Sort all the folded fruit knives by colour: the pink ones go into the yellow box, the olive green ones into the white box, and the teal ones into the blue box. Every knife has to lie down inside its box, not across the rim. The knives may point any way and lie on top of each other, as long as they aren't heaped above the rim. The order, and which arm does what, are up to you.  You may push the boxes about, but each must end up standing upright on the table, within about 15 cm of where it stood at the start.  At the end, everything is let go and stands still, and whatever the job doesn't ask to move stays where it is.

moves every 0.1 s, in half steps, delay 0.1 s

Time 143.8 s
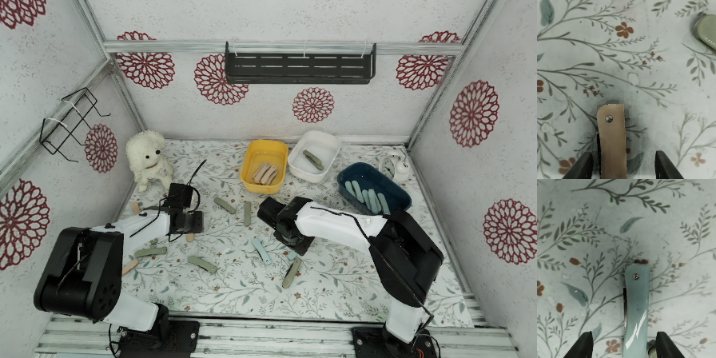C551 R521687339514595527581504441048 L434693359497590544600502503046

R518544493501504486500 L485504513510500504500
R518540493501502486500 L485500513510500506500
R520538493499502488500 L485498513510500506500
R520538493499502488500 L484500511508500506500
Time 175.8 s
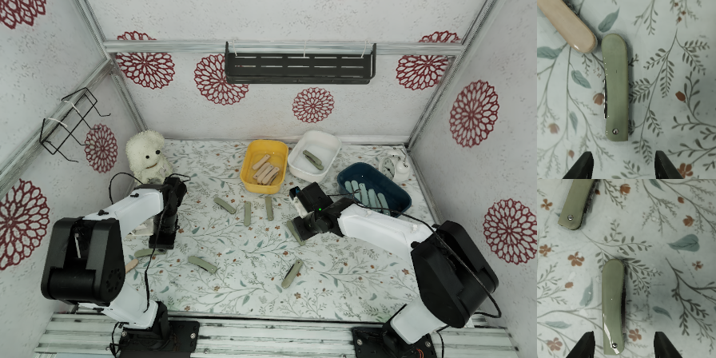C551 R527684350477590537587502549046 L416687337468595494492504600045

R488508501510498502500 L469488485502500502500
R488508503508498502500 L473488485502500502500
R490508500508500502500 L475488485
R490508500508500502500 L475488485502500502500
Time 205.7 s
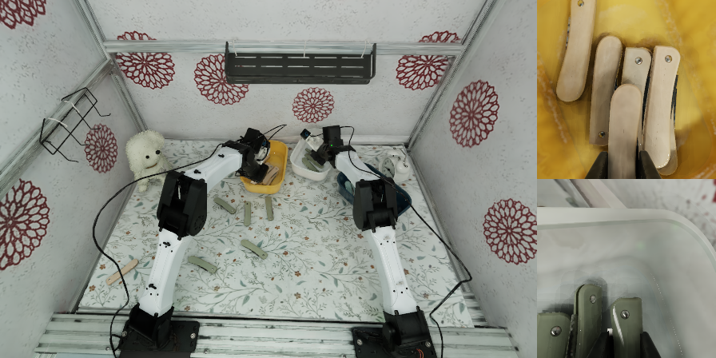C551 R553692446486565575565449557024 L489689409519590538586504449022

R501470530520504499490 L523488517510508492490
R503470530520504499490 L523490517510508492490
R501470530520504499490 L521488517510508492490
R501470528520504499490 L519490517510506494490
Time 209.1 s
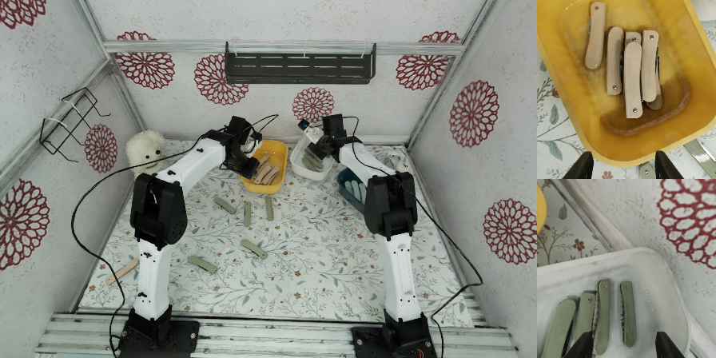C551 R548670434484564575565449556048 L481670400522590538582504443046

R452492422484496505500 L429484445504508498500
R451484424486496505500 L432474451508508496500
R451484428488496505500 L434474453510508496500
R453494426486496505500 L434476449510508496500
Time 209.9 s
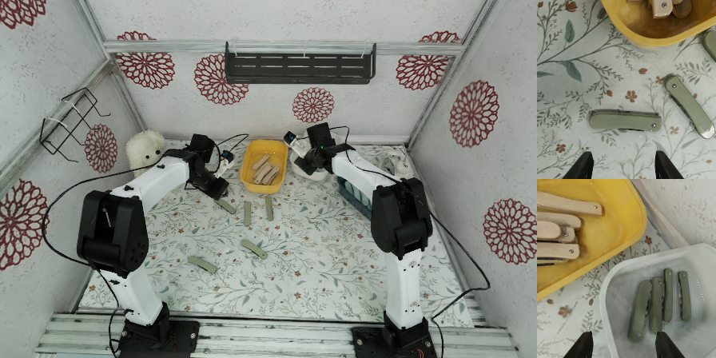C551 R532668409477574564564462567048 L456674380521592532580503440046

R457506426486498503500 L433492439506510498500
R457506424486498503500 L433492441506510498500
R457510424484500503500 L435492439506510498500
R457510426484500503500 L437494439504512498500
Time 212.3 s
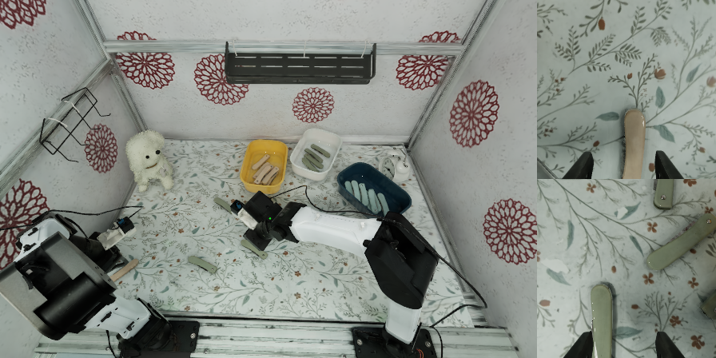C551 R490682344462587531557496582048 L389684328520595525572503430046

R485562485492500500500 L511540481500510496500
R491570486492500498500 L513544481500506496500
R493568486492498496500 L513542483
R489556488494498498500 L509534484
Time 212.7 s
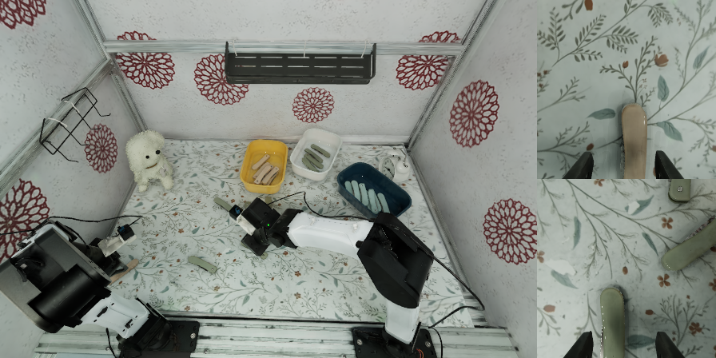C551 R488686342460587530558499582048 L387689326521595524568503427046

R490548490494498498500 L509528486
R491548488494498498500 L511524485
R493550488494496496500 L513524483
R495552486494496496500 L513526481498500494500
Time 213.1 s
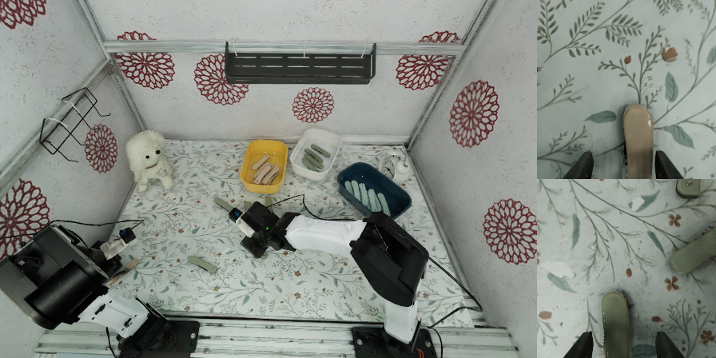C551 R486690342459586530558499582048 L386694326520595525568504426046

R495550486494496496500 L515524481498500494500
R497544486494496496500 L515522481498500494500
R497538488494498496500 L517514483498500494500
R497534488494498496500 L515508483498500494500
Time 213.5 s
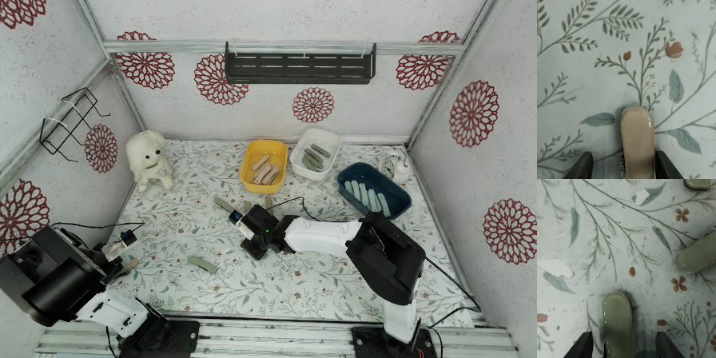C551 R486692341459586530558499582048 L386696325520595525567505426046

R497534488494498494500 L519508483496500492500
R499536488494498494500 L519506481496500492500
R502536490494498494500 L519506483496498492500
R502530492494498494500 L519506483496498492500
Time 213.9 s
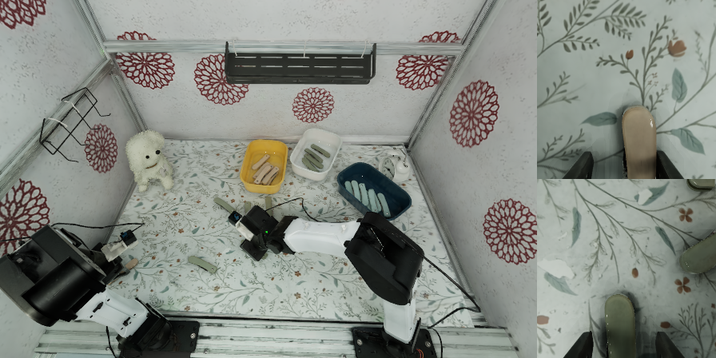C551 R486694341459587529557500582048 L386696325520595525567505426046

R502516494 L519506483496500494500
R500506496 L519506483496500494500
R500506496 L519506485494502494500
R500506496 L515506487494502494500
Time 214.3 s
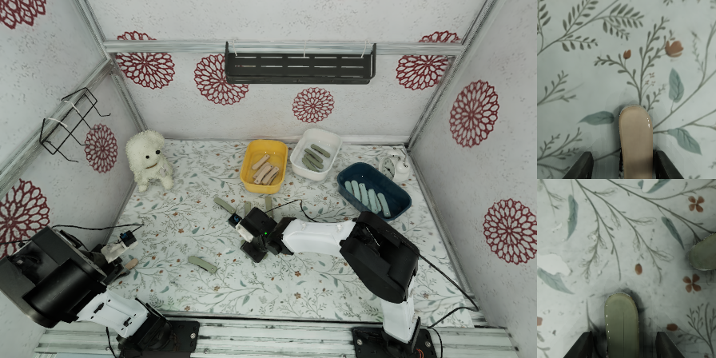C551 R486696340460587528557500582048 L386696325521594526568506427046

R500506496 L513506487494502494500
R500506496 L513506487494502494500
R502506496 L514506489494500494500
R502506498 L514506489494500494500
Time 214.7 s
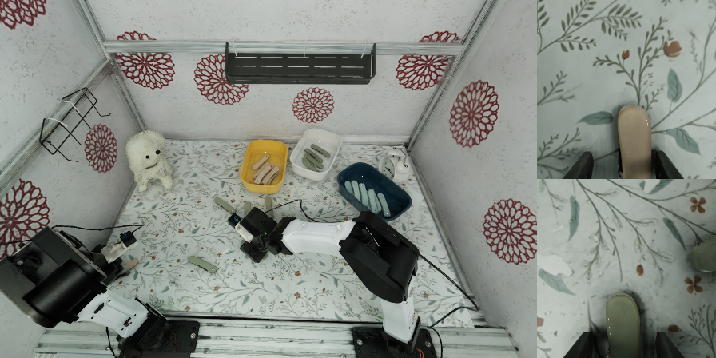C551 R486696340460587527557501582048 L386696325521594526568506427046

R504506498 L513506487494500494500
R504506498 L514506489494500494500
R504506498 L514506489494500494500
R504506498 L514506489494500494500
R504506498 L514506489494500494500
R506506498 L510496492494500494500
R506504498 L504486496494500494500
R504504498 L510486494494500494500
R506504498 L504484498
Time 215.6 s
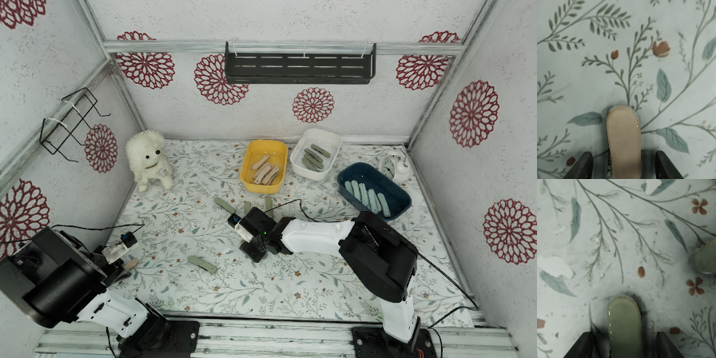C551 R485696340460587527557501582048 L388696323523594523568501427046

R504504498 L496490504
R504504498 L494496506
R504504498 L494502506
R504504498 L494506506
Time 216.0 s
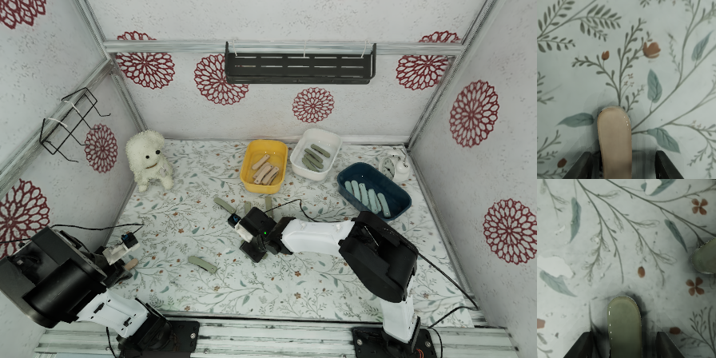C551 R485696340460587527557501582048 L389696323524594523568500426046

R504504498 L494506506
R504504498 L494506506
R504504498 L494506506
R502504498 L494506506
L494506506
L494506506
L494506506
L494506506
L494506506
L494506506
L494506506
L494506506
L494506506
R502502498500500500460 L494504506502500502460
R502502498500500500460 L494504506502500502460
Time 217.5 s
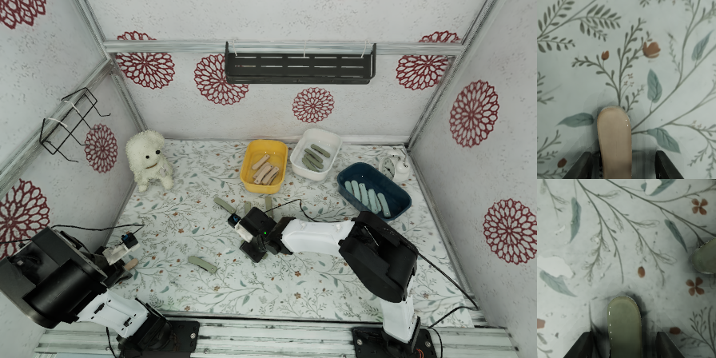C551 R485696340459587527557501582039 L388696323524594523568501426035

R506502504500502500472 L498504502500500500475
R508502506500502498480 L498502502500500500478
R512480503500502498480 L498478500500500500478
R516460503502502498480 L496454500500498500478
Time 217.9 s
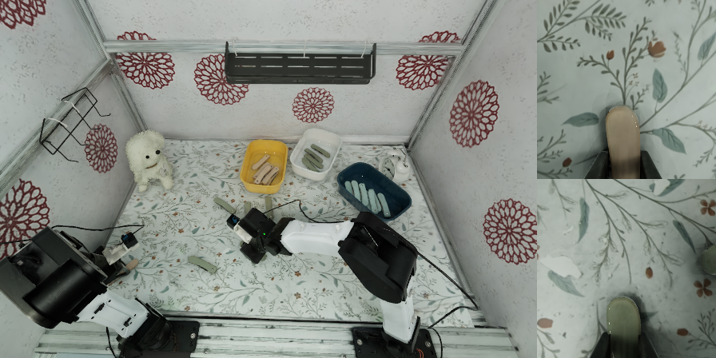C551 R484696339459587526556502583021 L388696323523594524568502426023

R527426511506504498490 L519432525504498502490
R537392520512506497490 L535412557512496507490
R540376536516506499490 L544416580519496513490
R531366559522504505490 L548430588521492511490
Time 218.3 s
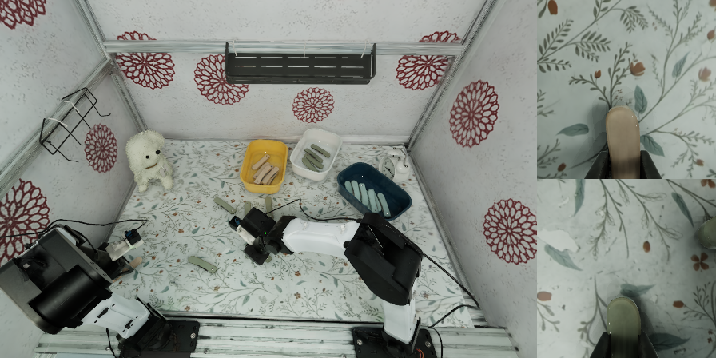C551 R490694337466591523556500583021 L393691325524595522566500425023

R521366573527504513490 L542446584520488507490
R522376579529504513490 L542454586522484507490
R524384581529502513490 L542456590524484507490
R520388583531502513490 L542458590526484509490
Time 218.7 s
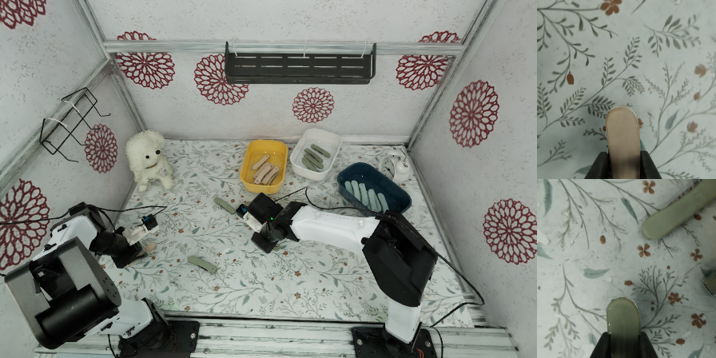C551 R496686343471592526558495581021 L403687334522595524565504424023

R522390589533502515490 L538456594526484509490
R522390593533502515490 L538456596526484509490
R520390593533502515490 L536454596526484509490
R520392597535502516490 L537452600528484509490
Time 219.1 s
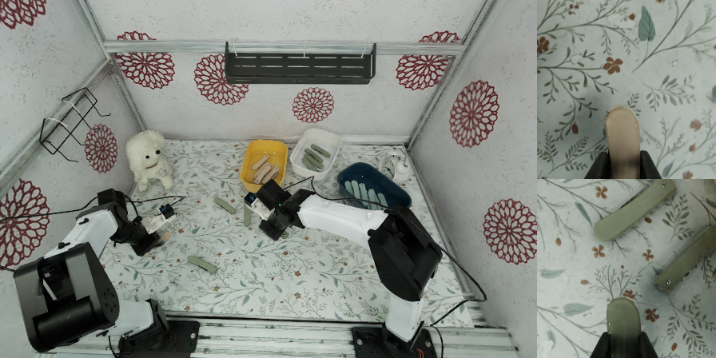C551 R503682352474592530560491580021 L414686343520594527566508425023

R520400597535500514490 L537448606531484511490
R522408593533500513490 L537446608532486509490
R520410599535500512490 L537442616534486508490
R521418601535500510490 L539440618534486506490
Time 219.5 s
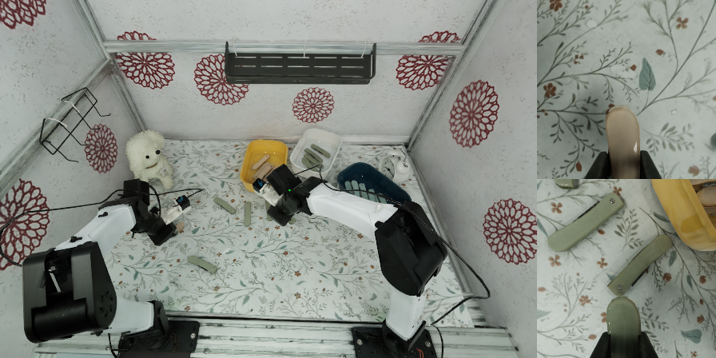C551 R509677363474589536561486578021 L423685351516594531567513426022

R522428599532500509490 L541438618534486506490
R523432601532502509490 L545436618534486506490
R523426605535502510490 L549436618536486504490
R521422607537502510490 L549436616536488504490
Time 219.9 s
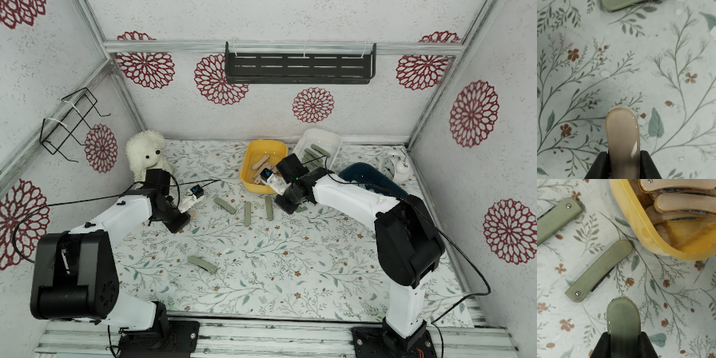C551 R515676372476589540561482577021 L431684361511593535567519428022

R521422609537500510490 L551434618536488502490
R523422611537500510490 L553432618536488502490
R523424607537500510490 L555430618536488500490
R525424607536500508490 L557428616536488500490
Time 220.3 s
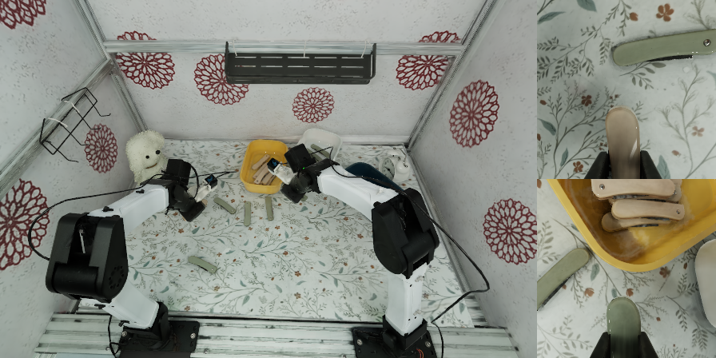C551 R520676383478587545562477575021 L439683372507591540567525430022

R525424607538500508490 L559428615536490500490
R523422607538500508490 L559428611536490498490
R525424609538500508490 L563430611536490498490
R527422611538502508490 L565428611536490498490
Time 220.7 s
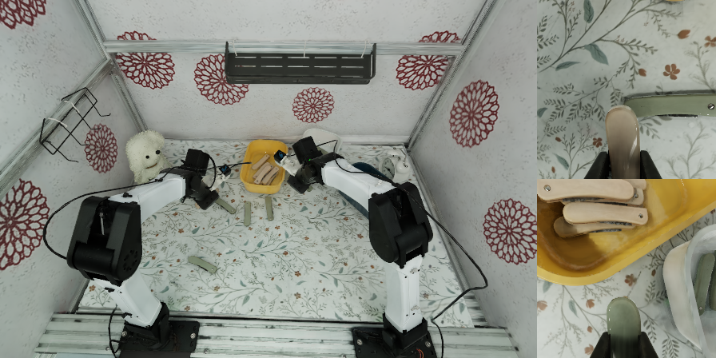C551 R526677394480585549563472573021 L448681382504589545567531432022

R527422607538502508490 L565428609536490498490
R529422607538500508490 L565426609536490496490
R531422609538500508490 L565426607536490496490
R529422607538500508490 L565426605534490496490
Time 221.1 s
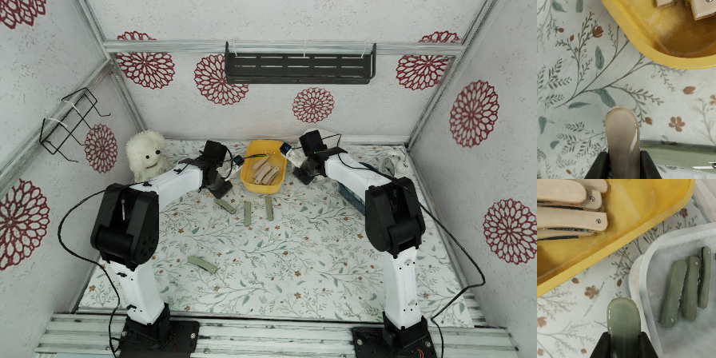C551 R532678405482582554563468570021 L458679393501586550566537435022

R531422607538500508490 L567428603534492496490
R531422605540500506490 L569428599532492497490
R529422605540500506490 L564430593530492497490
R535430605538500504490 L566430593530490497490
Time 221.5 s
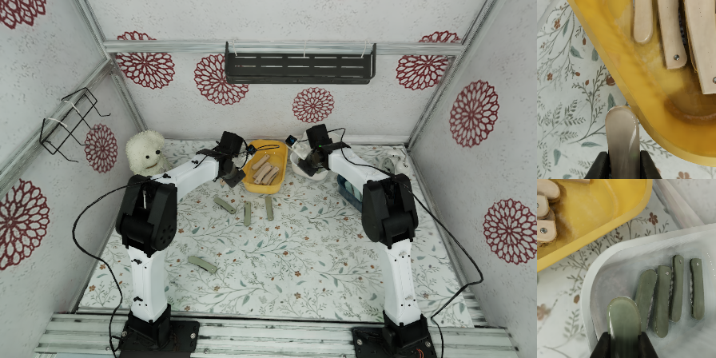C551 R537678416484579559564463567021 L467677405499583557566543438022

R537434604538500504490 L566430591530490497490
R537434600536500504490 L566432587528492497490
R537432600538500504490 L566440585528492497490
R535428603538500504490 L566446583526492497490
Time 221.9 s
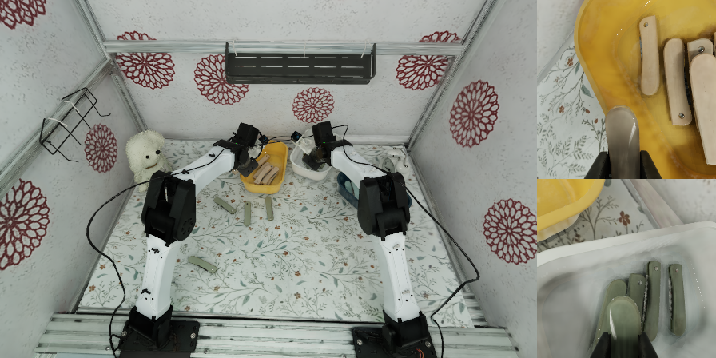C551 R543682427486576563564459564021 L477675416497579562565548442022

R532428599538500504490 L562452579526492497490
R534440597538500504490 L555474572526492497490
R534450587536500504490 L549492560526492497490
R534454583536500504490 L542500554524492497490
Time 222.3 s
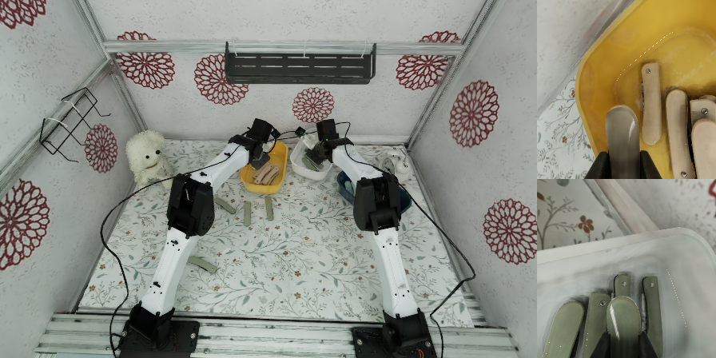C551 R548685438487572568565454561021 L486677426495575566564553445022

R523440567534500504490 L532482547524492495490
R517432557534500504490 L524472539526492493490
R508432550534500504490 L515462531528492491490
R508436548534500504490 L515462531530494491490
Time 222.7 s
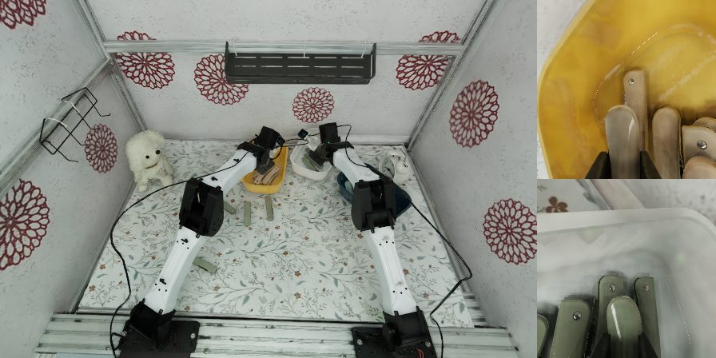C551 R551691443489571570565452559021 L489687428491575566563555445022

R508442548532500505490 L519460531528494489490
R510448542530500505490 L524438537531496487490
R512452540528500503490 L524436535529496487490
R514458535526500503490 L522442533527496487490
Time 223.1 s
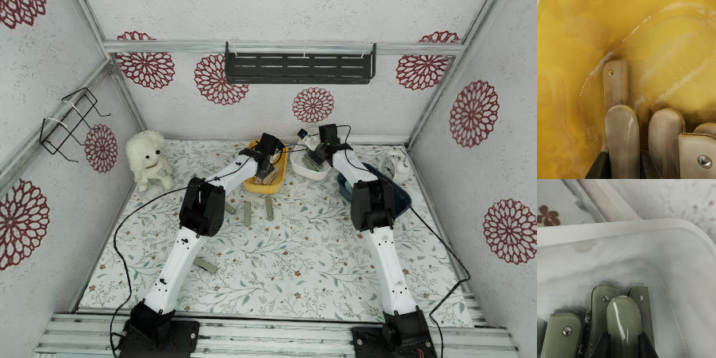C551 R551691445488567573565449557021 L488692428489573567563557447022

R514462533524500503490 L521450527525498487490
R515466531522502503490 L521456525521498487490
R515470529520502503490 L521460521519500487490
R515470525518502503490 L521462519517500487490
